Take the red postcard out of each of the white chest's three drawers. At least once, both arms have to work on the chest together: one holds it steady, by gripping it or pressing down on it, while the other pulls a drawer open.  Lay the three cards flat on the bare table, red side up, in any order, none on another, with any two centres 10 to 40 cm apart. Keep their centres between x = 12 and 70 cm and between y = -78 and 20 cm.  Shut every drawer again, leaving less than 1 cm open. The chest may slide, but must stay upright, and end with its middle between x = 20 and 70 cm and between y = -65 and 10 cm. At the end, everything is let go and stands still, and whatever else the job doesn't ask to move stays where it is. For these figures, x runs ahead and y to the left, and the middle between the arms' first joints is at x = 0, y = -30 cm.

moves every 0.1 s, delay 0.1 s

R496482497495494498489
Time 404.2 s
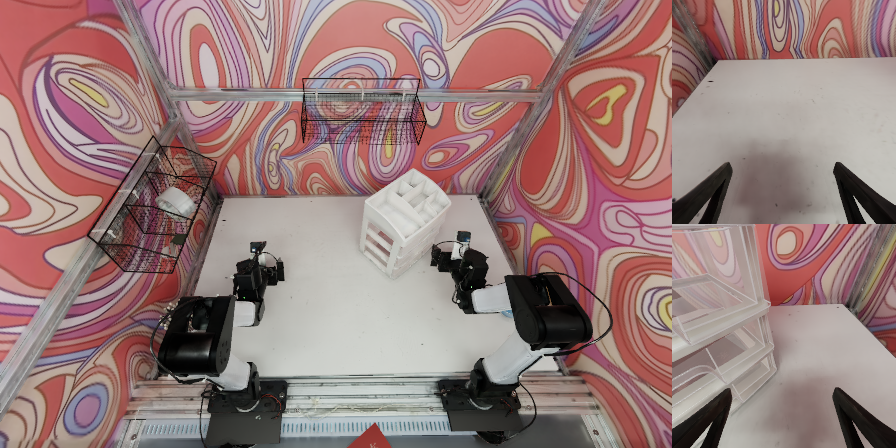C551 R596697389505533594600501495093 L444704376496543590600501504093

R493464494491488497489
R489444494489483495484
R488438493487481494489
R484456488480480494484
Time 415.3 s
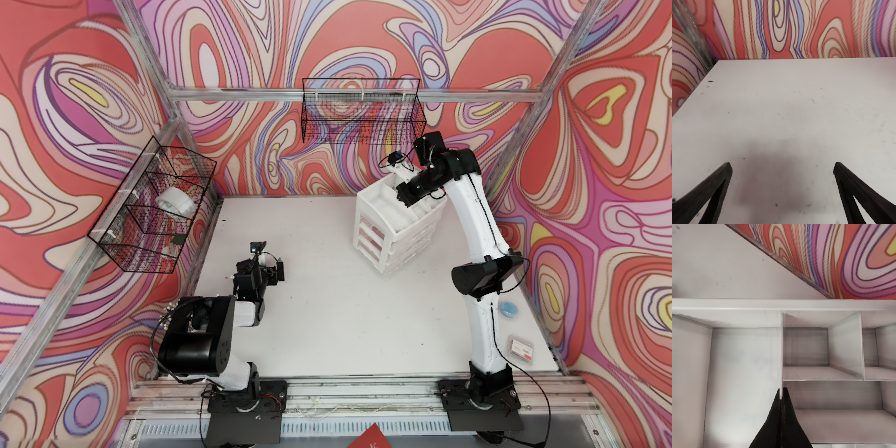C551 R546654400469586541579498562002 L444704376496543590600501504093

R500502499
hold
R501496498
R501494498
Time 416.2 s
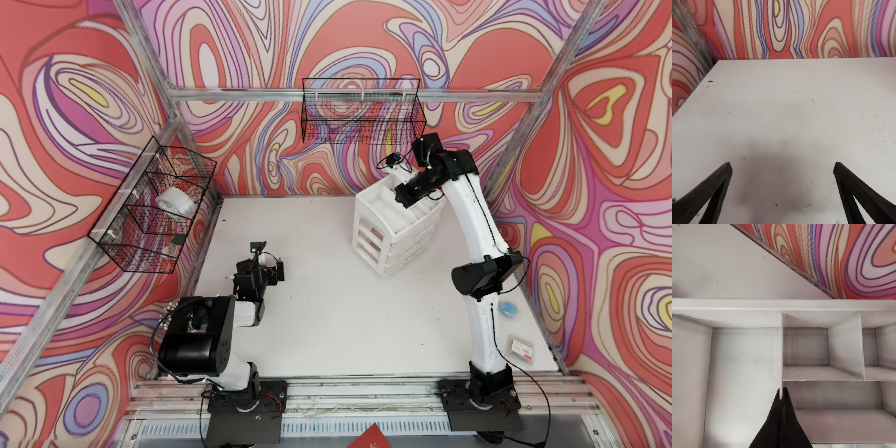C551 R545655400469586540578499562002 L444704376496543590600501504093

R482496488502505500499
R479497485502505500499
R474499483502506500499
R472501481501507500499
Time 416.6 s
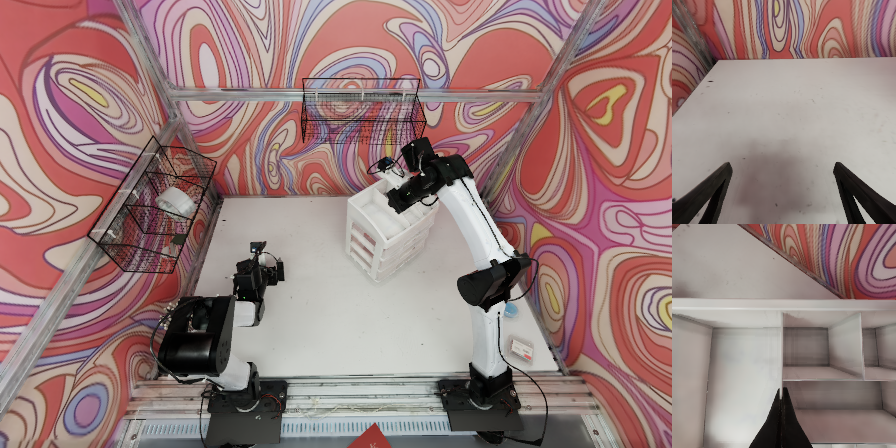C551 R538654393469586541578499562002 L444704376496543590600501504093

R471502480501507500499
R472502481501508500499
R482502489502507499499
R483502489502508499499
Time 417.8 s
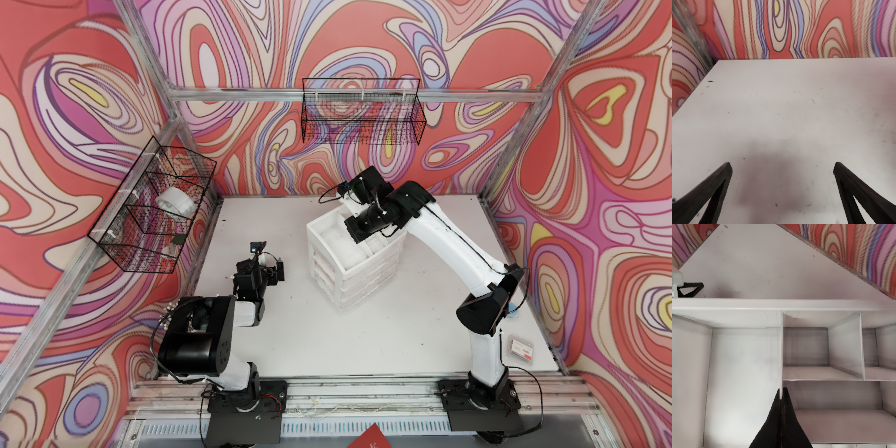C551 R510655370468586540579501561002 L444704376496543590600501504093

R488505495502506497499
R489506498502506497499
R492506501503506497499
R491509502503505497499
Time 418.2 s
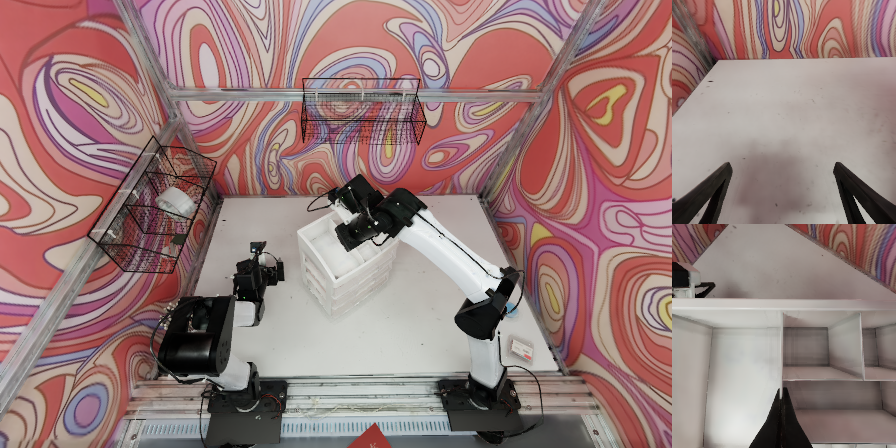C551 R504655364468586540580502561002 L444704376496543590600501504093

R491511504503505497499
R494512508503505496499
R497514510503505496499
R499518511503505495499
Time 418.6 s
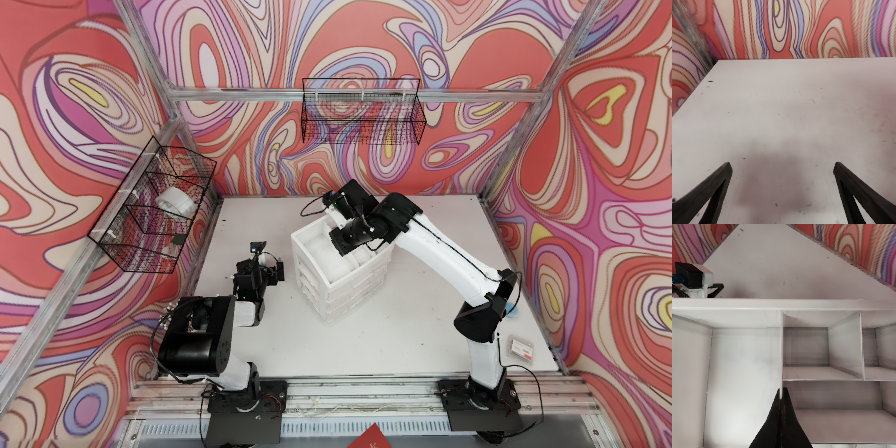C551 R501654361466585540579502561002 L444704376496543590600501504093

R500520512503505495499
R502519511502504495499
R503515510503504496499
R503512510503504497499
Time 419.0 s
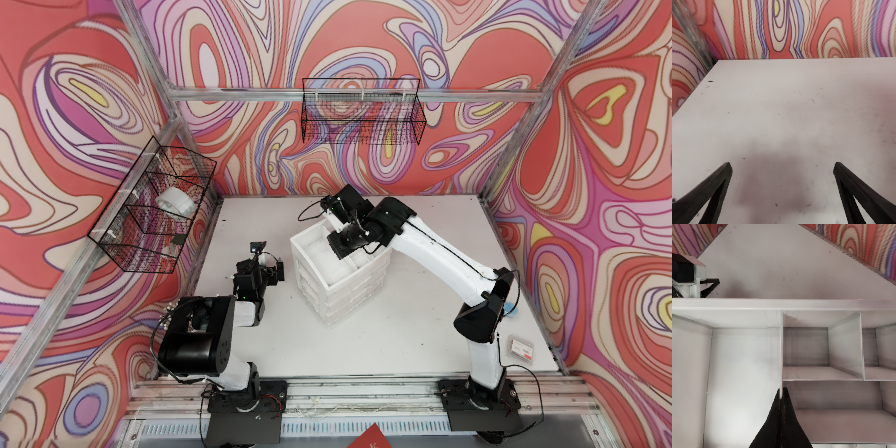C551 R500659361468586539579501561002 L444704376496543590600501504093

R504509510503504497499
R506508508502504497499
R506507507502504496499
R507507507502504496499
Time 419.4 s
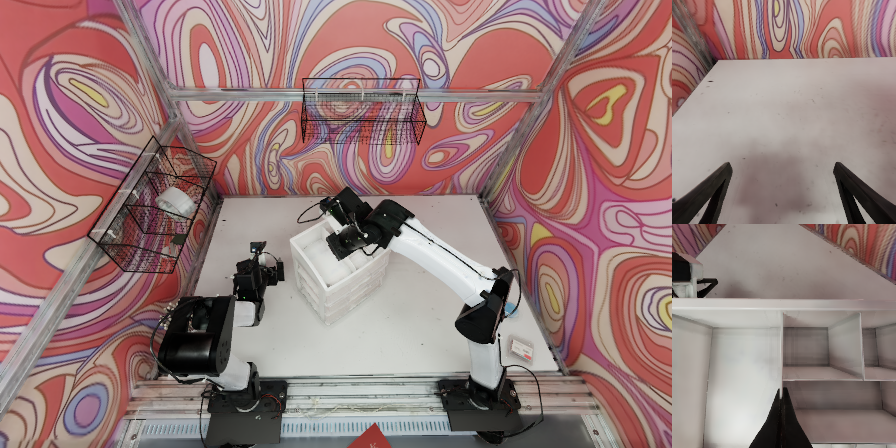C551 R500660362468586540579501561002 L444704376496543590600501504093

R506507508502504496499
R506507507502504496499
R506507507502504496499
R506507508502504496499
R506507507501504496499
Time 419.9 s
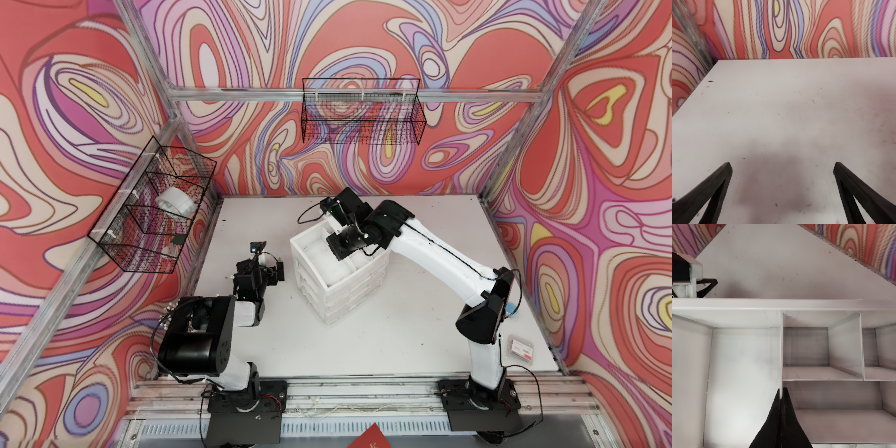C551 R500660362468586541580501560002 L444704376496543590600501504093

R505506506501503497499
R504506505500502497499
R503506503
R501505502
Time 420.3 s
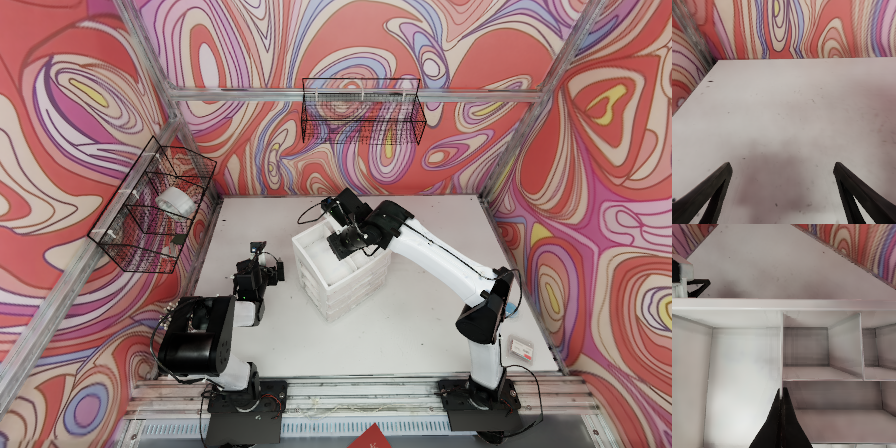C551 R501661363471586543581498559002 L444704376496543590600501504093

R500505501
R500505501
R500505501
R499504500
R499504500
R499505500 L502486497500503500487
R500507500 L505471493499505501487
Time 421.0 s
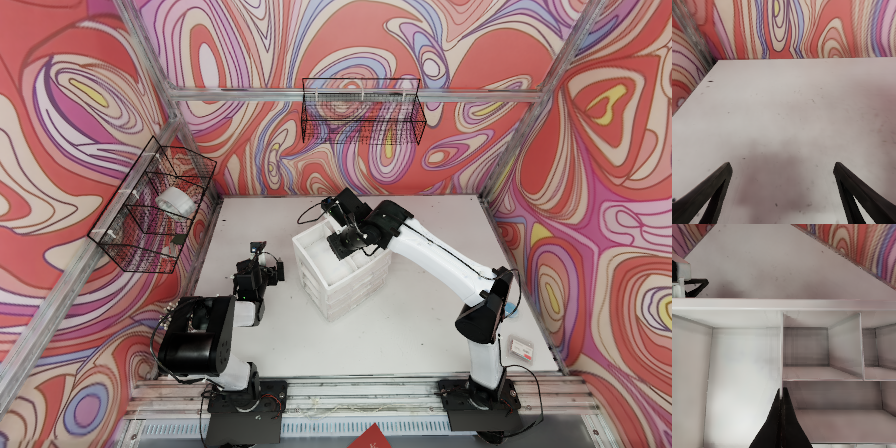C551 R501661363472586543581498558002 L444704375496543590600501504090

R500508500 L507461492499507501493
R500508500500500499514 L508455493499508501487
R500508500500500499513 L508460492496509502487
R500508499499500500509 L508470489493509502493
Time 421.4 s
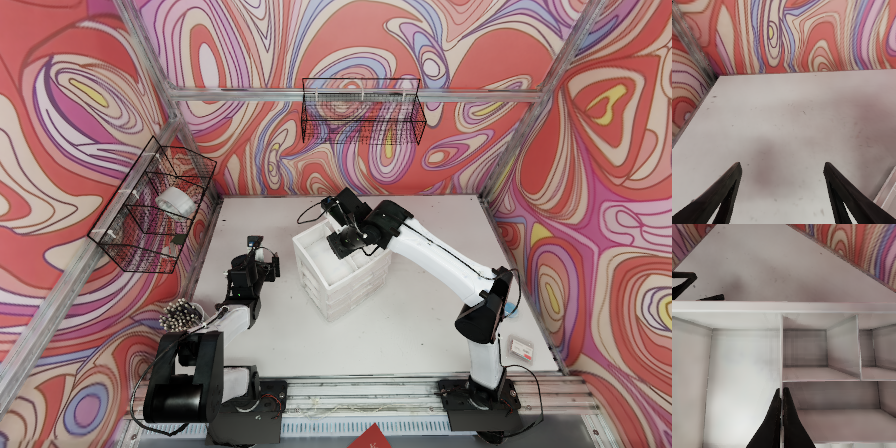C551 R500660364471584545582497558009 L446690373501540592600501499072

R504512493496499497506 L509470488493510502486
R505513492495499497506 L511468487493510502487
R504511492495499497500 L511469488494510502493
R508498486496500498500 L516463488494513502489
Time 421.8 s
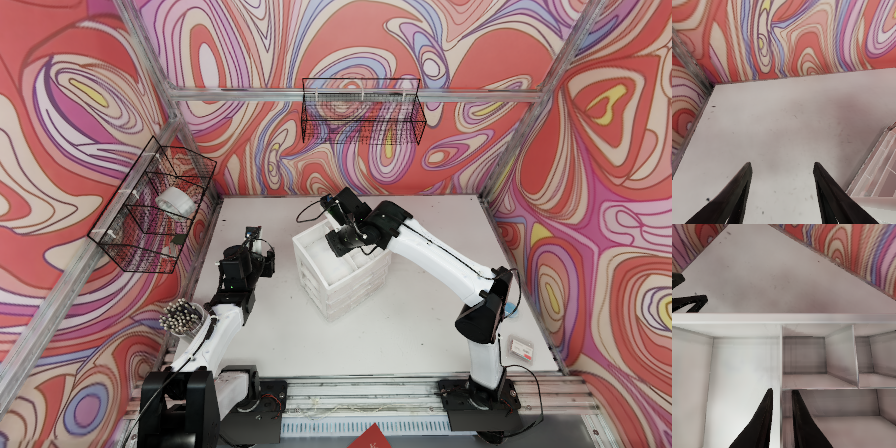C551 R500660365471584546582497557019 L449679371507543590600503491056

R511482480498500500500 L521460487494517502489
R518475473499500501500 L525458487493520503487
R523470467501501502500 L528459486493523503493
R520479470 L524473487494519503500
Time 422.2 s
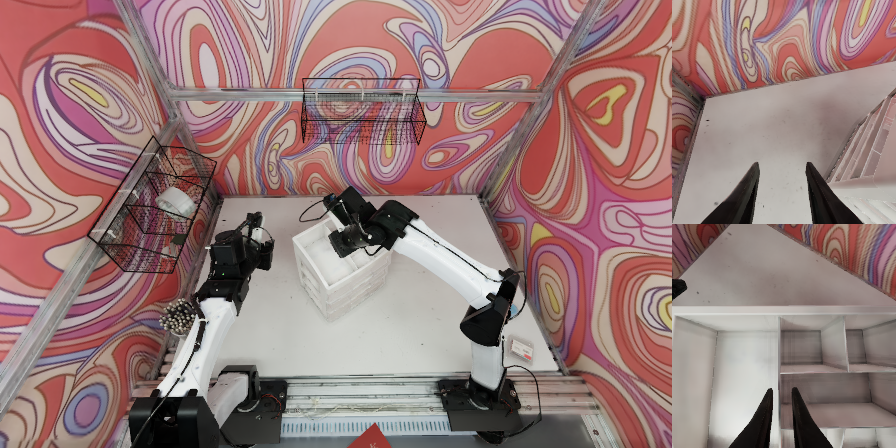C551 R502656362469583547582498557019 L454665369518546587597505477040

R524493468501501500509 L525481487493519503492
R526506468502501500509 L526486488492519503492
R529511466502500500500 L526481490493519503495
R524508469506500504506 L531474490495520502492
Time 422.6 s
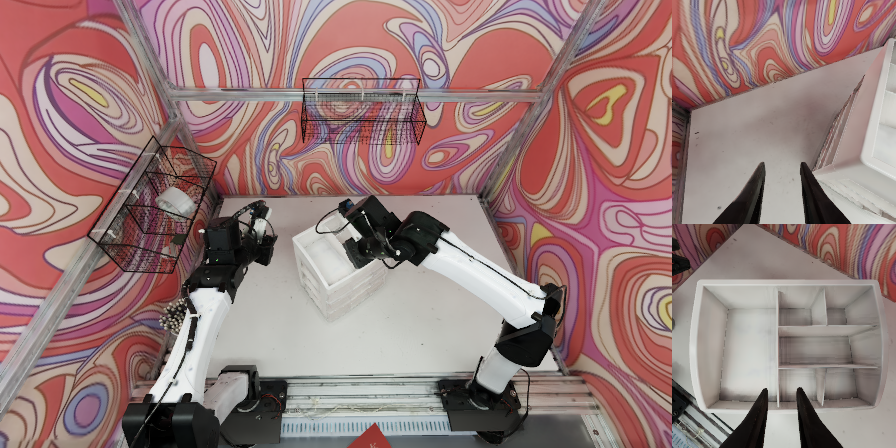C551 R511652352468581550582497557028 L459657366530552580592506462031

R521509473508501507506 L534474489495522502492
R517514477507501506500 L531480490495520502500
R512522483507501506506 L531485491495519502493
R508528487507501507506 L531489491495519502494
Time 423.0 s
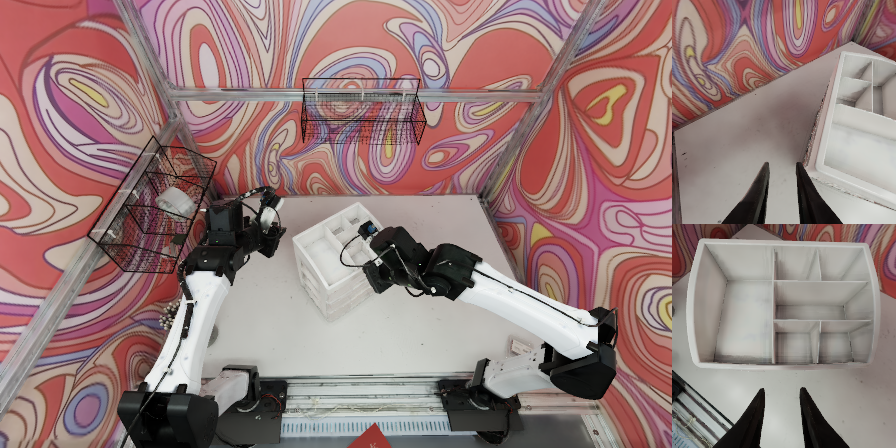C551 R520655341464575555582497557035 L467649365542555572584506446022

R509536487507501506500 L532487492495519502500
R503522492505501505500 L523489493497514501500
R501520495506501506506 L523491493497515501495
R500524496507501507506 L526493493497516501495
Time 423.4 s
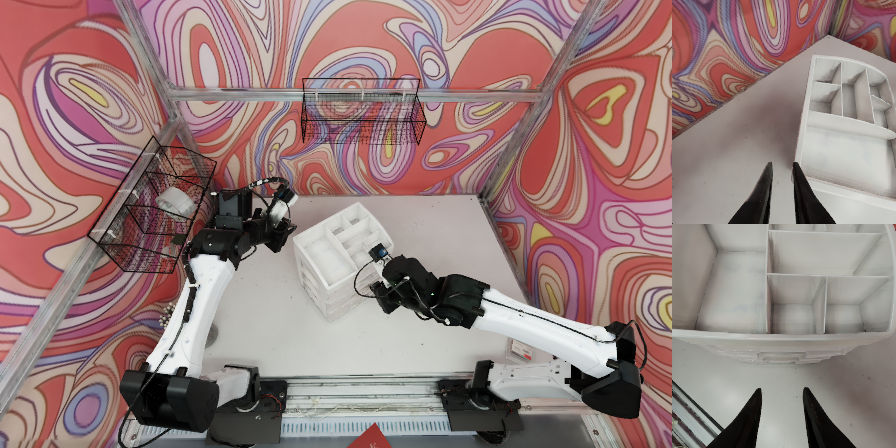C551 R525666337462571559582497557040 L475646365550559563575506434017

R505538491507501506500 L532491496497518501500
R503541492507501506500 L536493497497519501500
R499537496508501508500 L536494496496520501500
R497532499508501508500 L535495496496519501500
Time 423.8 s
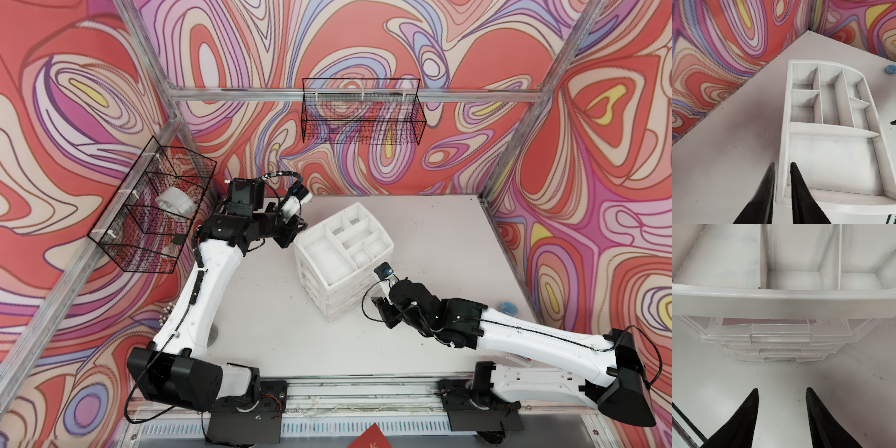C551 R528679334459565564582496557045 L483645365558563553564505424013

R495532501508501509505 L534496496496519501494
R493531501508500509505 L534497494496519501494
R493531502508500508500 L533497494496518500500
R493522502506500506500 L524497493497515500500
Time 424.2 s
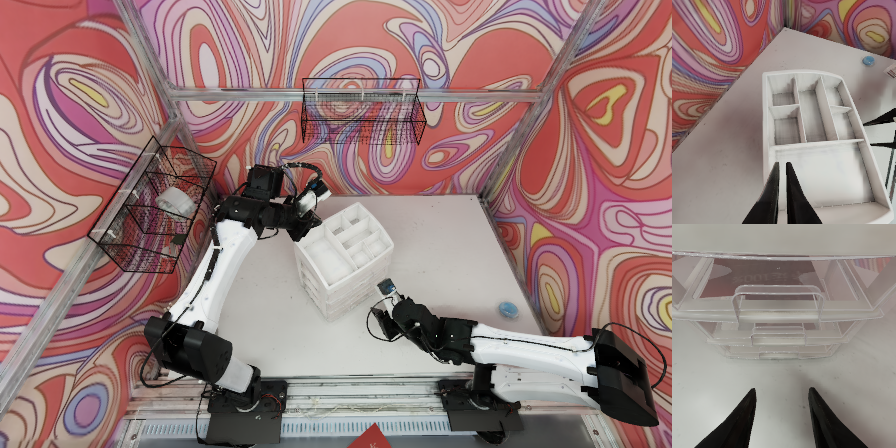C551 R529692333456559568583497556049 L493645366564566540551504414005

R492517502506499506500 L520497493497513499494
R492513501506499506500 L518496493497512499495
R494517500505499504500 L519495494497511499500
R496517499504499502500 L518496494497510499500
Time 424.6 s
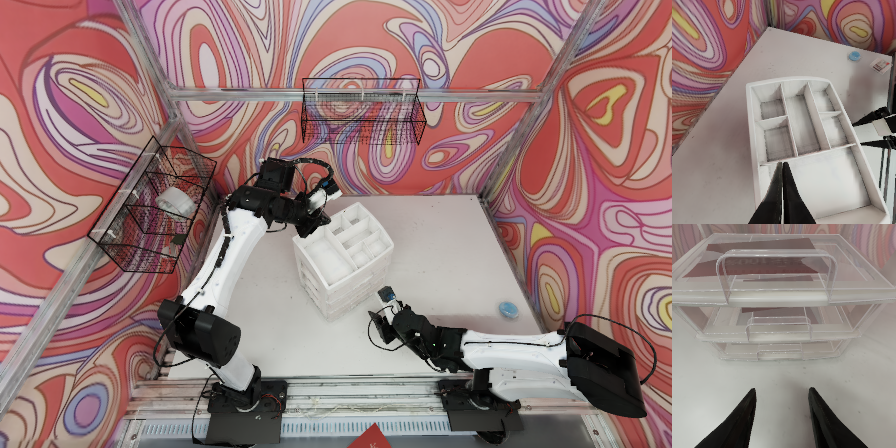C551 R528699333454553571583498555049 L498645367567567532541502409000

R496513500503499502500 L515498493497509499500
R497510499503499502500 L512498493498508499500
R498511498 L511497493498508499500
R499513498 L511496494498507498500
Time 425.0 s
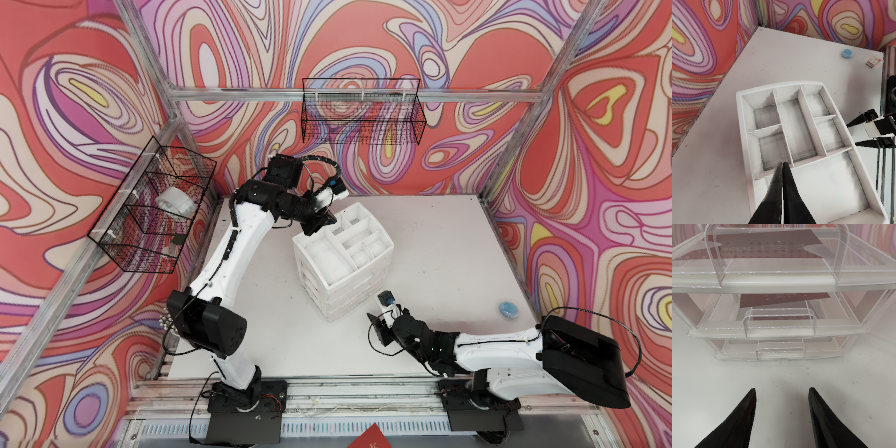C551 R528702334452549573583499555049 L502645367567569527536502407000

R499514498502499499500 L512496495498507498500
R500514497 L511497494497507498500
R500511497 L510497494498506498500
R500507497 L507497494498505498500
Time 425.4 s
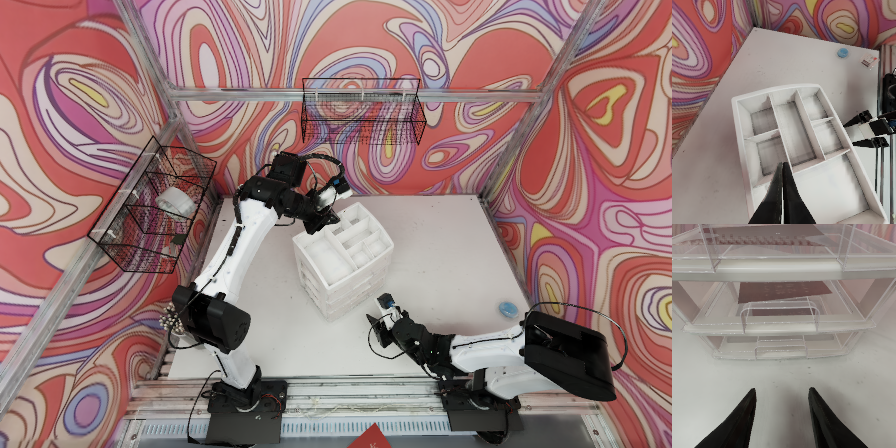C551 R528705334452547574583499555049 L504645367568569525533501406000

R500506497 L506497493498504498500
R501508497499498497500 L506497494498504498500
R502510496499498496500 L506496494499504498500
R502511496499498496500 L505497495499503498500
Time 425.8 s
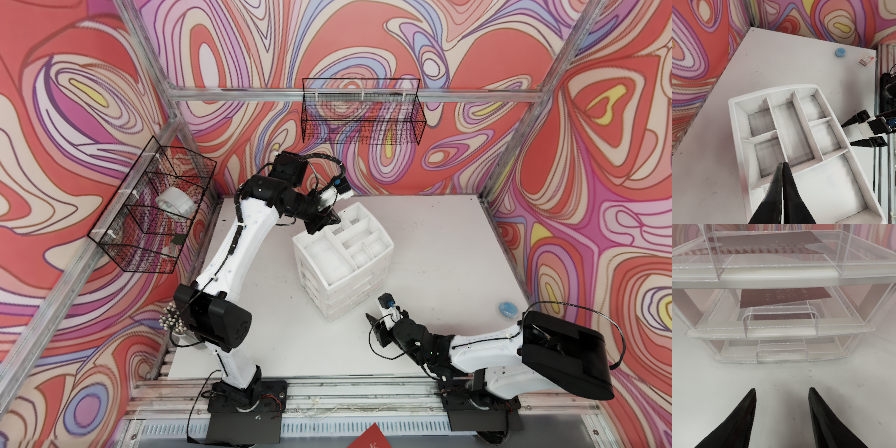C551 R527704334451545574584500555049 L504644366569569523531501405000

R502510496499499496500 L503499496
R500507497499499497500 L501499498
R500502498
hold
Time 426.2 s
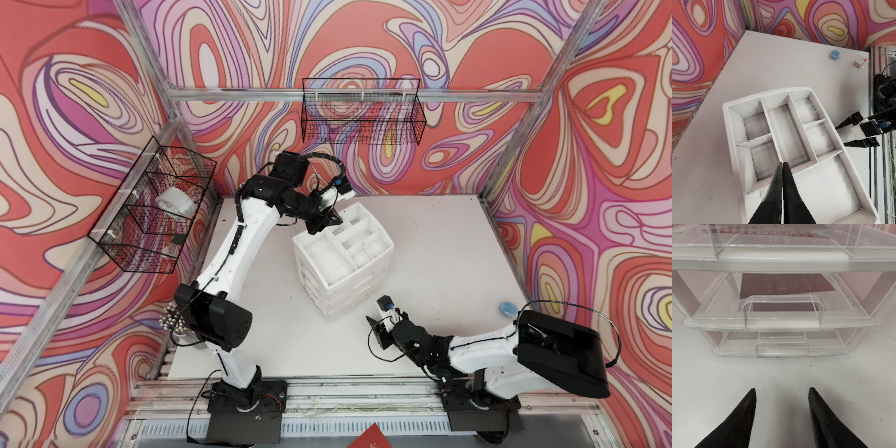C551 R528706333451547573583498556049 L505644365570568521529499404000

hold
hold
R495509508501500500500 L500515500
R490516516502500501500 L501529498
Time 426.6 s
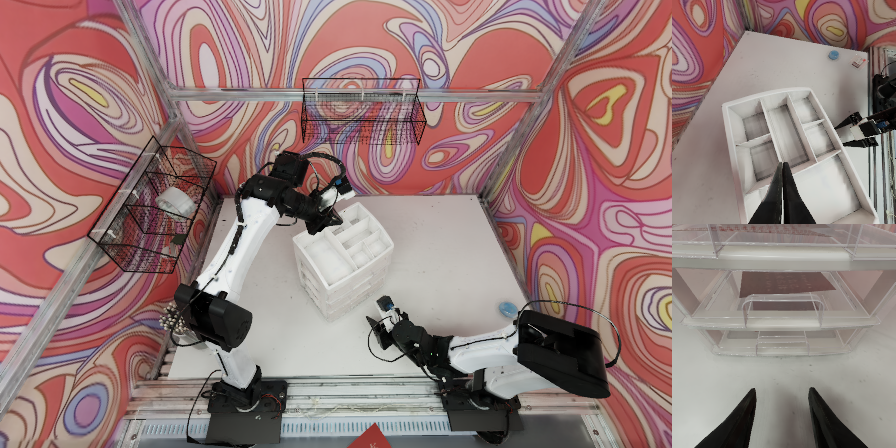C551 R528707333452548573583498556049 L505644365570568521529499404000

R484521523503499503500 L501535498
R478512528505499508500 L501524499503500499500
R471496528508498513500 L501508502507499498500
R471492526508497512500 L499507503507498499500
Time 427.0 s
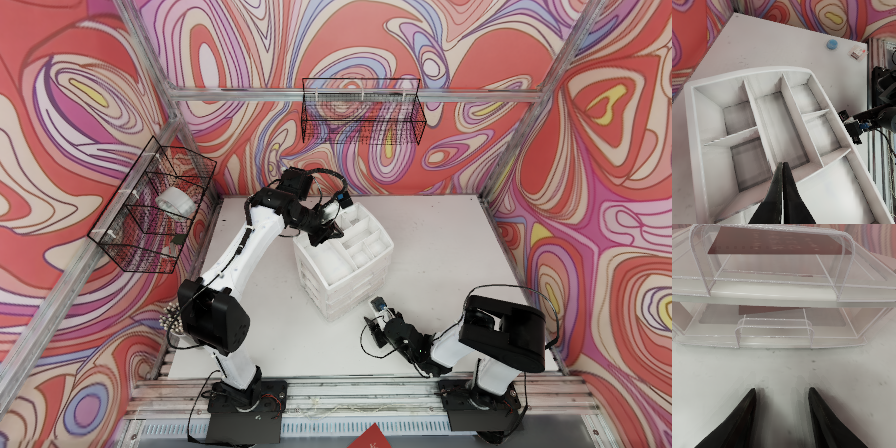C551 R526718338455550574583494555049 L506656363570570516528494404000

R477492521507497510500 L498512503505498500500
R481492520507498508500 L497517504504498501500
R485492516505498506500 L494523504502497502500
R487492514504498505500 L491530503501497503500
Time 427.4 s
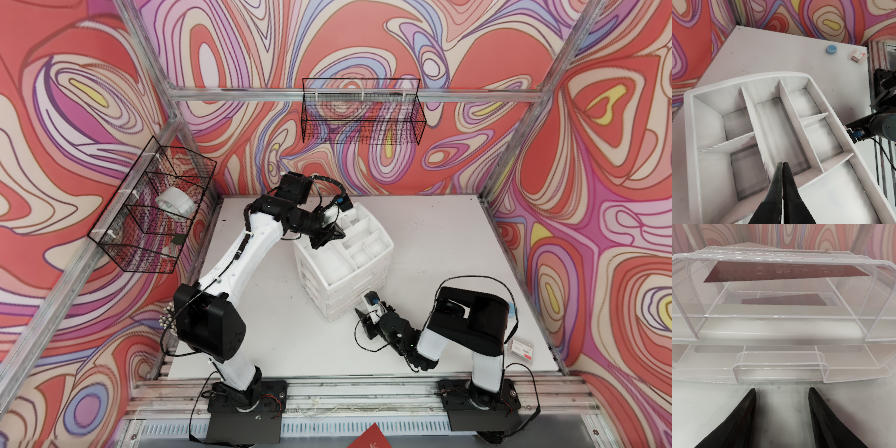C551 R520718344451542576583496556049 L507657363573566518526498403000

R491493510502499504507 L488538502500496505500
R493494507502499504507 L485545500497496506500
R494495505501499503519 L484545500495495508500
R495495504501499503516 L483544500492494510500
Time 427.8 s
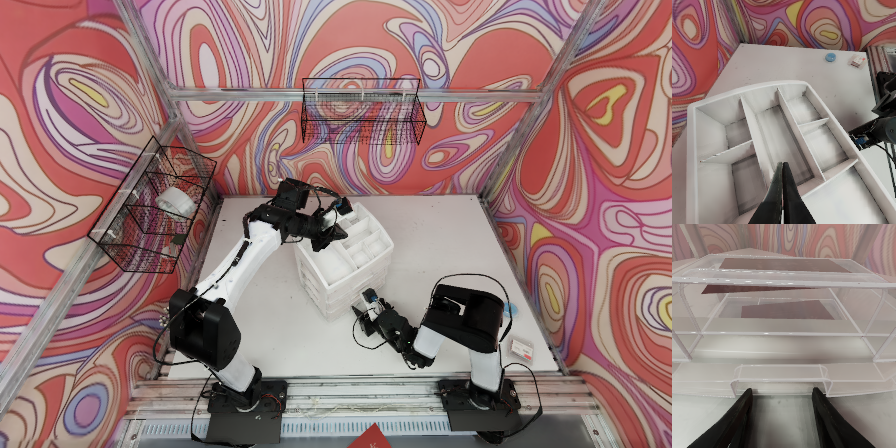C551 R519717346450540576583496556059 L509657363578559522523505403000

R496495503501499503508 L482544500490493511500
R497495501501499503505 L481545499489493512500
R501495496501499503505 L481545499488493512500
R505495491501499503505 L481545498488493512500
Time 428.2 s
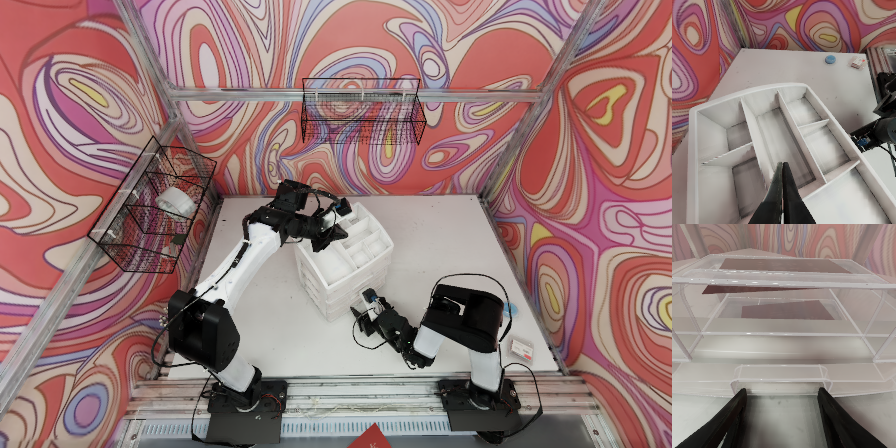C551 R519717346450540576583496556066 L509657363579557522522506403000

R512495481501499503505 L481545498488493512500
R517495476501500503505 L481545498488493512500
R514495480500501502505 L481545498488493512500
R512495483500501502505 L481545498488493512500
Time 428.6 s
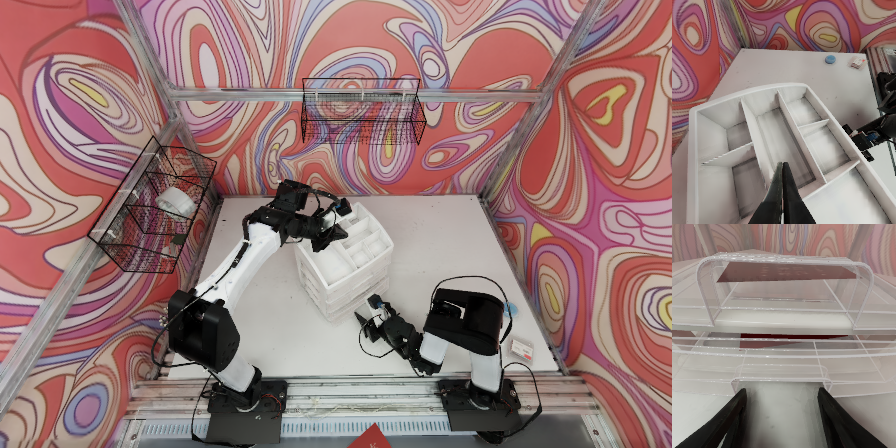C551 R522717341448540576582496557066 L509657363579557522522506403000

R510495485500501502505 L481545498488493512500
R511495484500501502505 L481545498488493512500
R509494486501501503505 L481545499488493512500
R507494489501501503505 L481545498488493512500
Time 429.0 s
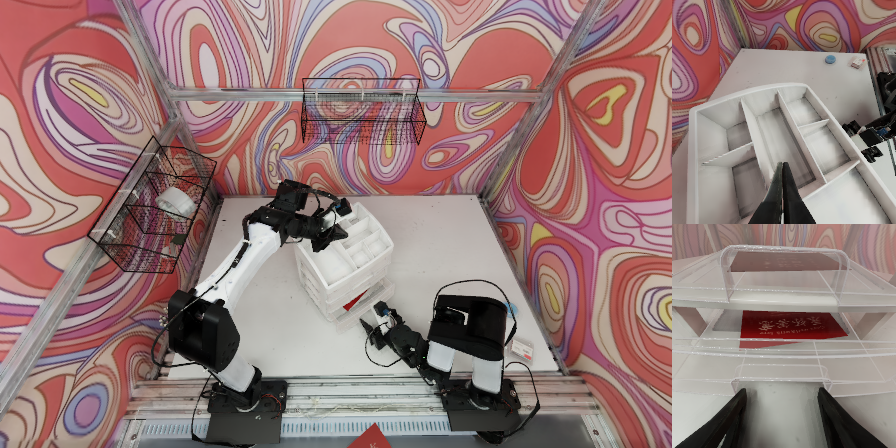C551 R526717336449540576582496557066 L509657363579557522522506403000

R505494493501501503505 L481545498488493512500
R504494494500501503505 L481545498488493512500
R504494493500501503505 L481545498488493512500
R505494492500501503505 L481545499488493512500
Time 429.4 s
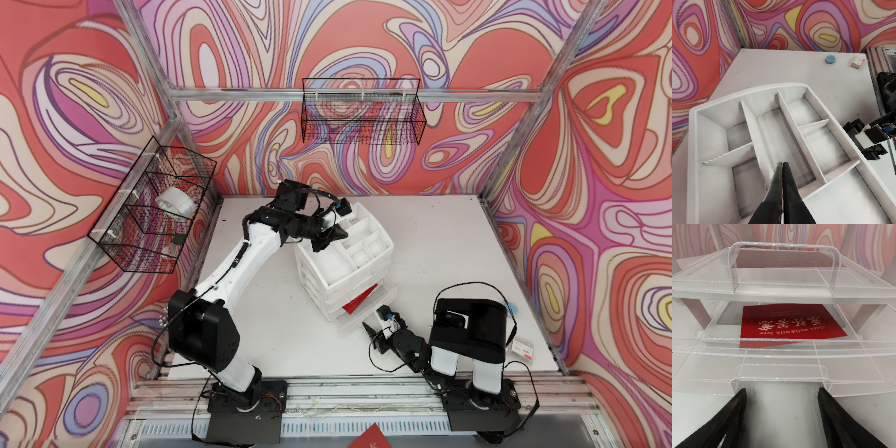C551 R528717333449540576582496557066 L509657363579557522522506403000

R505494492501501503505 L481545499488493512500
R503494494501501503489 L481545498488493512500
R501494497501500503489 L481545498488493512500
R500494499500501503493 L481545498488493512500
